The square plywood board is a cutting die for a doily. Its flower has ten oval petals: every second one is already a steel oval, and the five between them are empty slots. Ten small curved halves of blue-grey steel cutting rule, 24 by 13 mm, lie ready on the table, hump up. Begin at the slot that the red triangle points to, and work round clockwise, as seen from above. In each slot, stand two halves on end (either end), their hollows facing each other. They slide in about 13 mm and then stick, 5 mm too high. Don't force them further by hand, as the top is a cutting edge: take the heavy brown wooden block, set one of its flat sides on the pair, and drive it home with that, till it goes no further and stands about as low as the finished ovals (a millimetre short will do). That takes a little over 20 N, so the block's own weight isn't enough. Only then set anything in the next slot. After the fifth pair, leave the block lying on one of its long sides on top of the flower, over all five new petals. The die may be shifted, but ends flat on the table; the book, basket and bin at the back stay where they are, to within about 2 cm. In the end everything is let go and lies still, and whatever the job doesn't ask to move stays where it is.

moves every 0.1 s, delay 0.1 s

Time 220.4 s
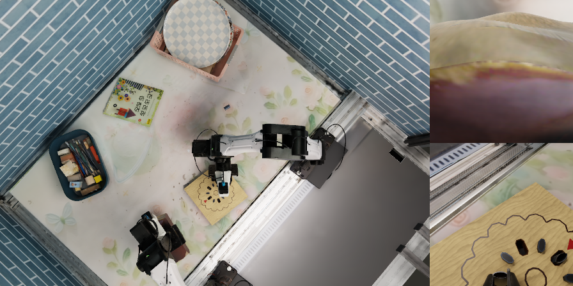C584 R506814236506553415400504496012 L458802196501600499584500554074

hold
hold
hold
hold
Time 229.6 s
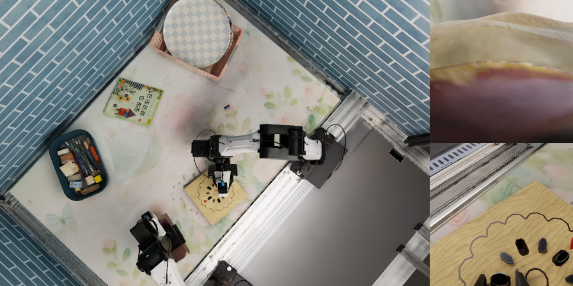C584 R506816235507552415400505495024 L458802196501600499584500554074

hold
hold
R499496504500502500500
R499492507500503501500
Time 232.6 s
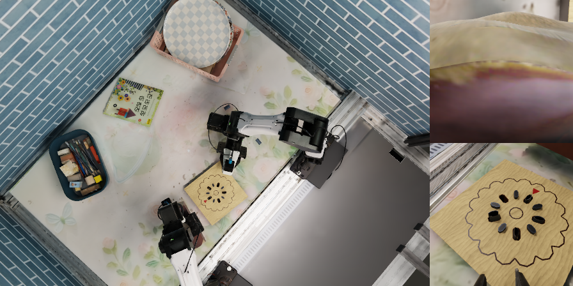C584 R508810255481553418403500523024 L474802208499600501587501550074

R498499533499516502500 L531500533503493501490
R498499534499516502500 L531499536504494501490
R497498534499516502500 L531498535505494501490
R497498535499516503500 L531498535505494501490
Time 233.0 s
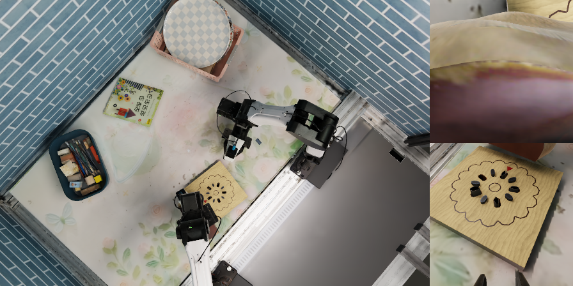C584 R509810267466554423408499540024 L486802216499600501586500550074

R498497535499516503500 L531498536504494501490
R498497535498515503500 L530499535504494501490
R498497538499516504500 L529499534504495502490
R498497540499517504500 L526498531504495502490
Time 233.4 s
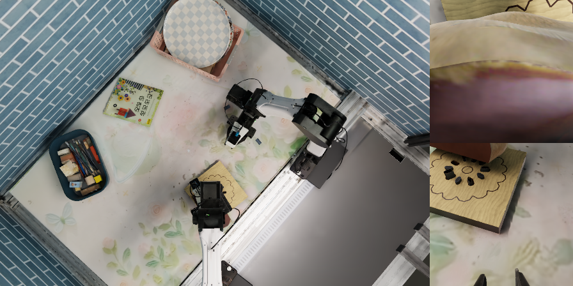C584 R510810279452554431417498556024 L497803225499600503586499551074

R499497536499515504500 L522498528504495502490
R498496538499515505500 L516498523504495502490
R497495540499515506500 L511498519503496502490
R498496541499515506500 L509498517503496503490
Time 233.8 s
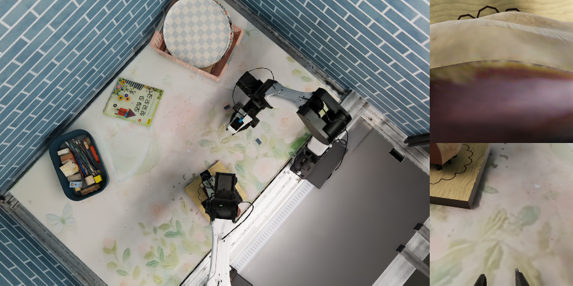C584 R511810292439553441428495569024 L505803231499600505585498552074

R498497542500515506500 L505499514502497503490
R498498542500514505500 L502501511502498503490
R498499543500514505500 L499502508501498502490
R498509541496512503500 L498504508
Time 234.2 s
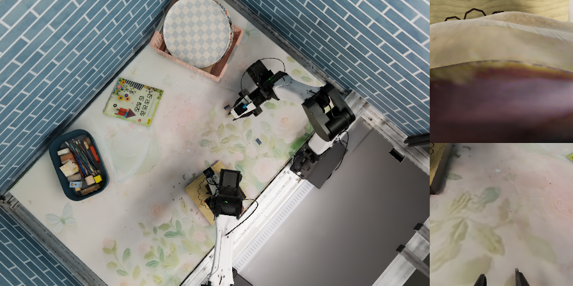C584 R512809306428552454441491580024 L507803233498600504584499554074

R496519540494511501500 L498505508500498502490
R495522534493508500500 L498504507
R495514521495505501500 L498505508500499502490
R494504511497502503500 L498505508
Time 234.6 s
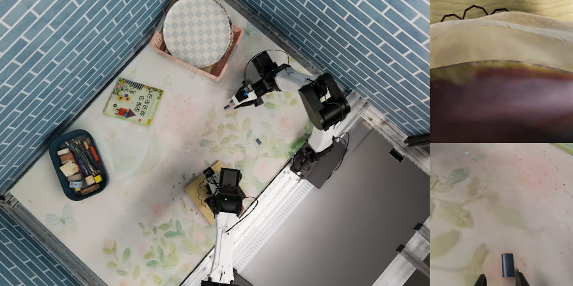C584 R513815317424552460451495587024 L507805233498600502584501554074

R493499506498500503500 L498507507500499502490
R493499504498500503500 L498510505498499503490
R493499504498500503500 L497519498494499503490
R494501502498500502500 L496528491491499504490
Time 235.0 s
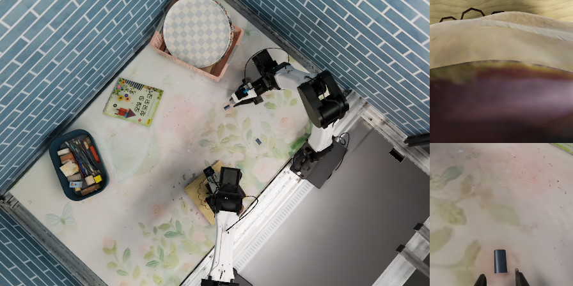C584 R513815318423551461452495587024 L507805234498600502584501554074

R495501502 L495537483487499504490
R496500502 L494546476483499505490
R497499501 L493549472482499505490
L493552468480499505490
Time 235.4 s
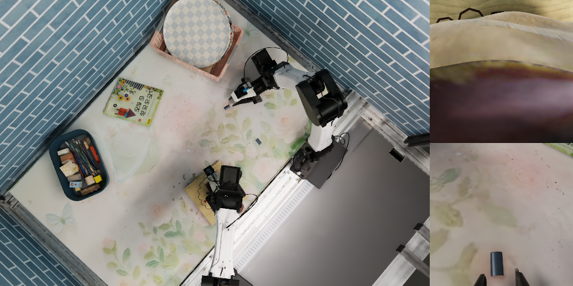C584 R512816319423549460452495588024 L507807234498600500584502554074

L492555465479499505490
L492558462477499505490
L492558462477499505490
L492557462477499505490
L493557462478499505490
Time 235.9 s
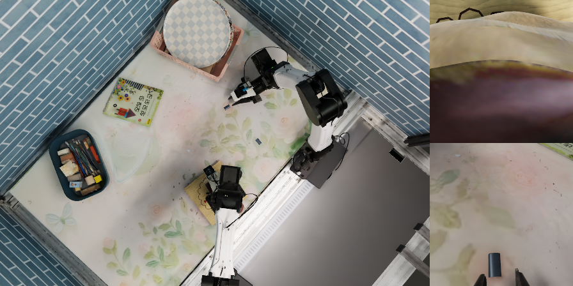C584 R512815319422549460452495588024 L507807234498600500584502554074

L493557461478499505490
L493557462478499505490
L493556462478499505490
L494546471483499505490
L494538478486499504490
L495533482488499504490
L495530484490499504490
L496526487492499503490
L496522490493499503490
L496519492494499503490
L496516493495499503490
L497514495496499503490
L497512497498499503490
L497509499
L497507501500499502490
L497507500
L497507500
L497507500
L497507500
L497507500
L498507500
L498507500
L497506500
L497506500
L497506500
L497506500
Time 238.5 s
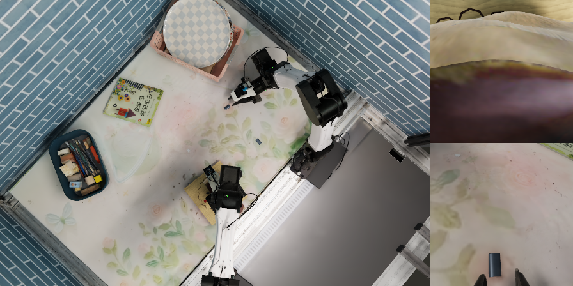C584 R512815319422549460452495588024 L507807234497600500584502554074

L498506500
L498506500
L498506500
L498506500
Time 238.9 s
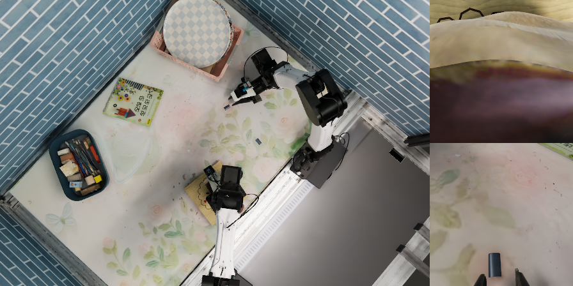C584 R512815319422549460452495588024 L507807234497600500584503554074

R494507493499497499500 L499499502502500501490
R487514487498493499500 L499492503504500501490
R487513487498493499500 L499492503504500500490
R491510493499495499500 L499486504505500500490
R497505499499498500500 L499480504507500500490
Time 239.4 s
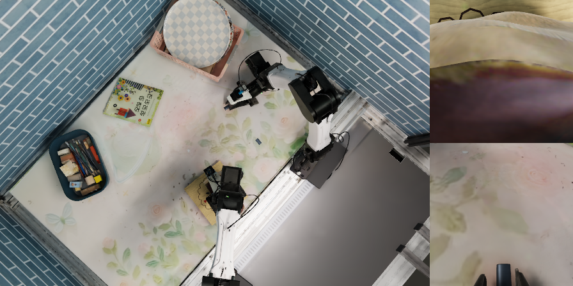C584 R509820315426549454447500585024 L507807234496600501584503554074

R498505502 L499481504507500500490
R499507501499500500500 L499481504507500500490
R499506500 L499481504506501500490
R499504501499500500500 L499481504506501500490
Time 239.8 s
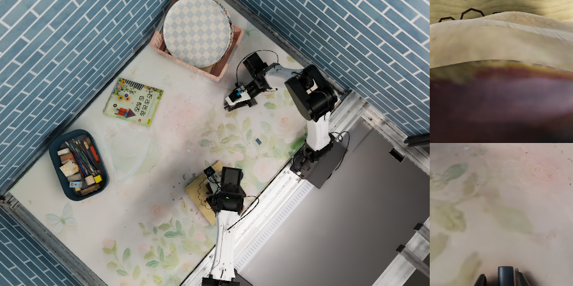C584 R509822315427549453446502584024 L507807234496600502584502555074

R499503502 L499481504505501500490
R499502502 L499481504505501500490
R500502500500500500495 L499481504505501500490
R501503500500500499495 L500482504505501499490
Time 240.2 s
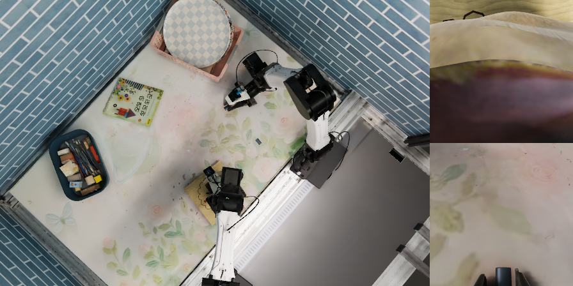C584 R508822315427548452446502584023 L506806234495600503584503555074

R501503500500500499495 L502484503504501497490
R501502500500500499495 L503489502502501497490
R501502500500500499495 L503495501
R501502500501500499495 L503498501
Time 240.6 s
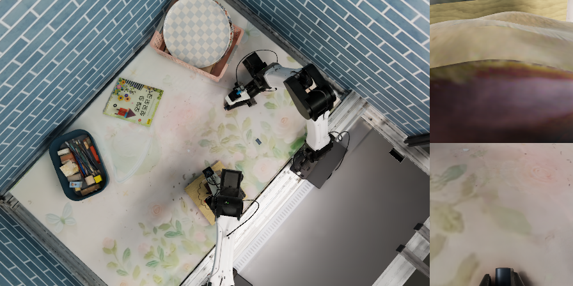C584 R508822315427548452446502584016 L506803235494600508584501555074

R501502500501500499495 L504499502
R501502500501500499495 L503499503
R501502501501500499495 L502500503
R501502501501500499495 L501501502
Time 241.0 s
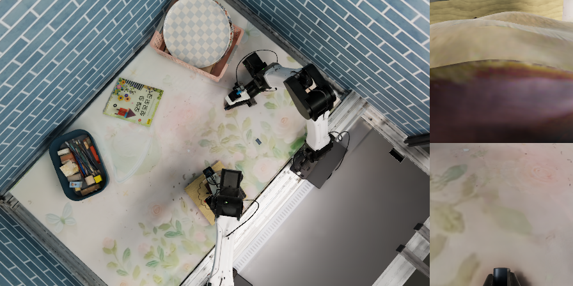C584 R508822315427548452446502584012 L507802235496600507584499554074

R500502501501500499495 L500502501
R500497501502500500508 L500503500
R500494501503500501500 L500503500
R500491501504500501500 L500503500
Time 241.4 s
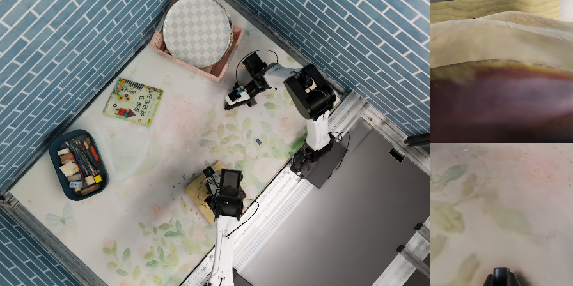C584 R508822315427548452446502584012 L507801235497600508584499554074

R500488501504500502500 L500502500
R500485501505500502500 L500502500
R500482500505500503500 L500502500
R499480499505500505500 L500502500
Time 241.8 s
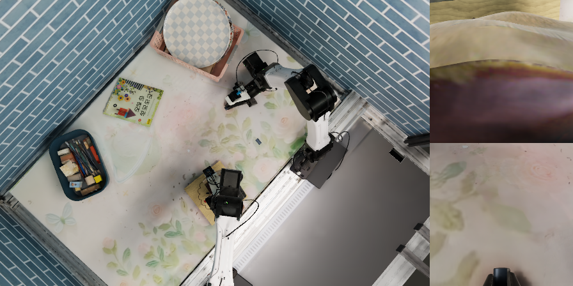C584 R509822316427550453446501584012 L507801235497600508584499554074

R498480499503500505500 L500502500
R497481500502500506500 L500502500
R496483500501499506500 L500502500
R496483500501499506500 L500502500
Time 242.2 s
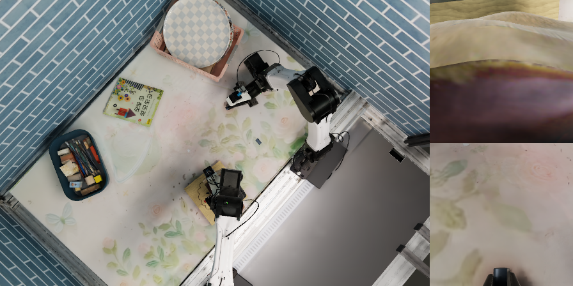C584 R509821316427552455447499585012 L507801235497600508584498554074

R496483500501499506500 L500502500
R496483500501500505500 L500502499
R496484500500500505500 L500502499
R497488499499500504500 L500502499
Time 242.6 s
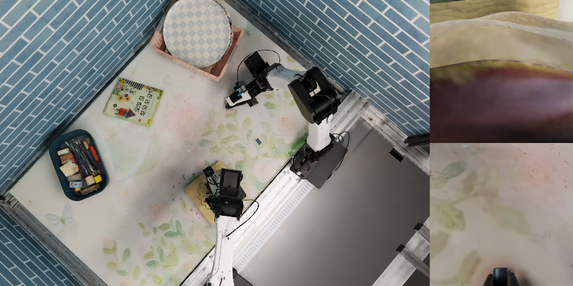C584 R509819316427552456446496584012 L507801235497600508584498554074

R498494497498500503500 L500502500
R499498497 L500502499
R500499498
hold
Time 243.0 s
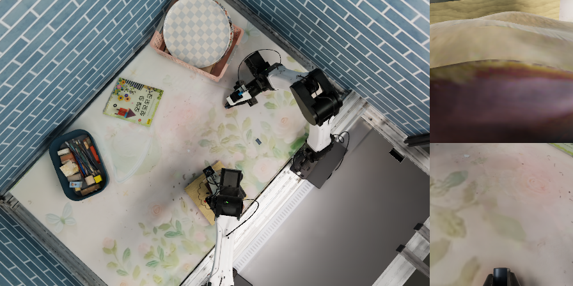C584 R508817316425549455446495584012 L507802235497600508584499554074

hold
hold
hold
R500491499501501497500 L488501489
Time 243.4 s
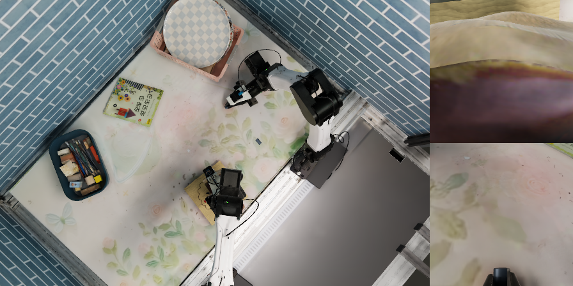C584 R508817316425549455446496584012 L507802235497600508584499554074

R500482497501502494500 L477500480498500500490
R500479496501503493500 L472500475
R500483487499503487500 L468492470
R500492478496502482500 L469487470501502500490
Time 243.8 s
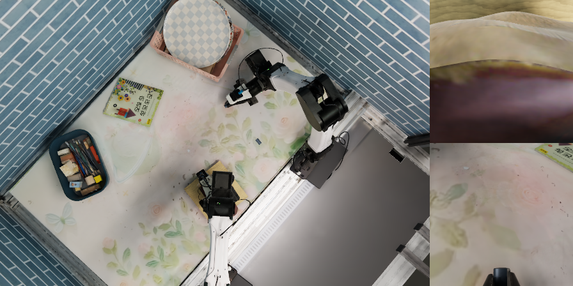C584 R508810315425550457448495585012 L500805231497600504583500556074

R501498473494502479500 L471486470501503499490
R502503473493502478500 L470489469500503499490
R503505475494502477500 L470493467499504499490
R502506478495502478500 L473495466499504499490
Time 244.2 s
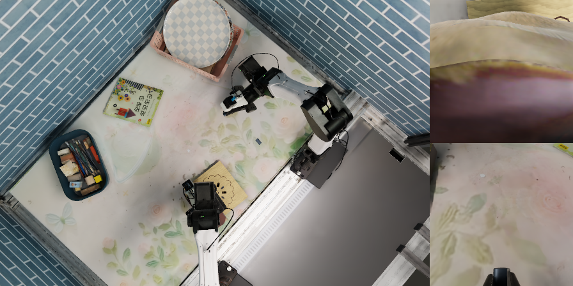C584 R506807306433558453447508585012 L489803223497600505582500558074

R501505478496502478500 L472495466499504498490
R500503479498502478500 L472494466499505498490
R500502480499502479500 L474495467498505498490
R500502480500501479500 L474496467498505498490
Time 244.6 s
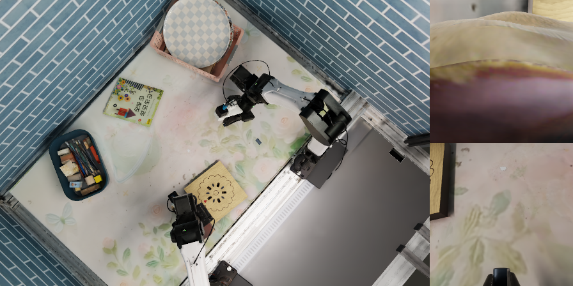C584 R506808296446566448449523583012 L478803213497600503581500559074

R500503479501501479500 L475497466498506498490
R501503480502501479500 L476497466498506498490
R501503479503501479500 L475497466498506498490
R501504479504501478500 L476497466498506498490
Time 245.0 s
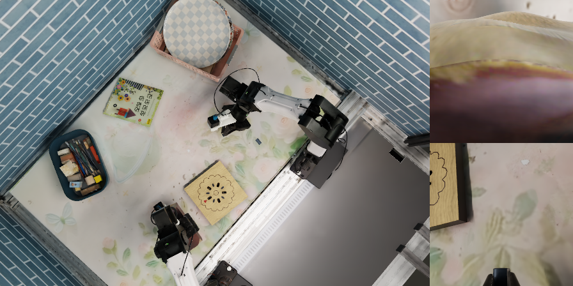C584 R505808288459573446453534581012 L467802205498600503581500559074

R501504480504500479500 L477498467498506497490
R501505480505500478500 L477498467498506497490
R503508479506500477500 L477497467497507497490
R504511479507500477500 L478498469497507497490
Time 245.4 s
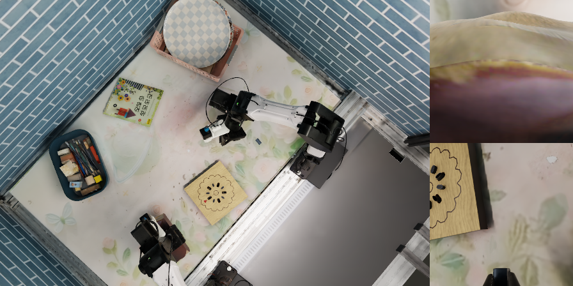C584 R503806279472580447457539581012 L456802195498600501581501559074

R504511474510500475500 L489497479498507497490
R503511471512500473500 L498497490499506497490
R501510467516499473500 L503498498499505498490
R502510467518500473500 L506497501500504497490
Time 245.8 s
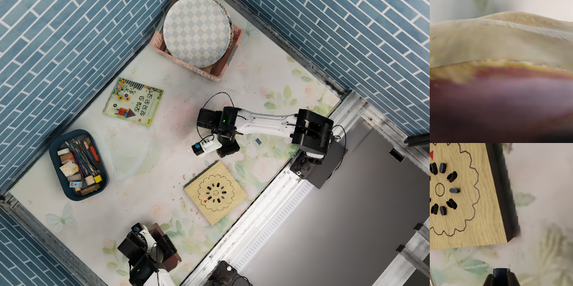C584 R502807267491587451462542582012 L451802188498600499582502558074

R504510468521500474500 L505497501500503497490
R505510469524501476500 L505497501500503497490
R507510484520502481500 L505497501500502497490
R507510485522502484500 L503498502
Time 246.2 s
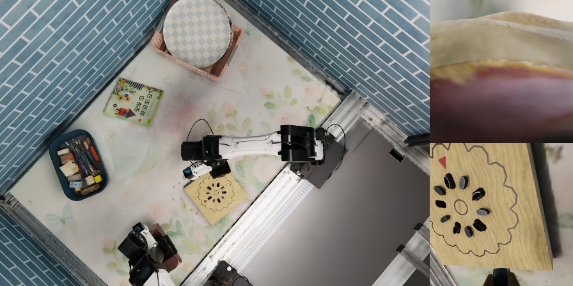C584 R500808252510593465466537587012 L451802188499600499583501555074

R506509483524502485500 L502499501
R502508488521501488500
R502508480522500490500
R504507483524501491500
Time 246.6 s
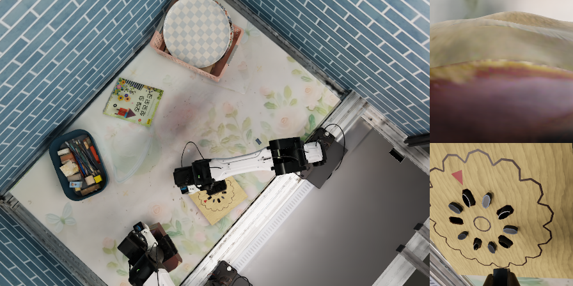C584 R500809242520596480469526591012 L452801188500600500584500555074

R501507486523501493500
R502507488520500495500
R504507493516499496500
R502507497514499497500
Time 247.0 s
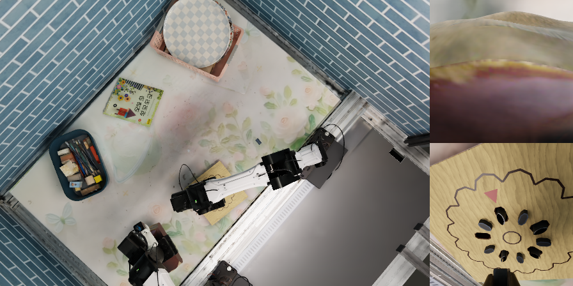C584 R500809233523597493469514594012 L452801188501600499584500555074

R500507498512498498500
R500508500511498499500
R501508500510497498500
R500508500509497498500
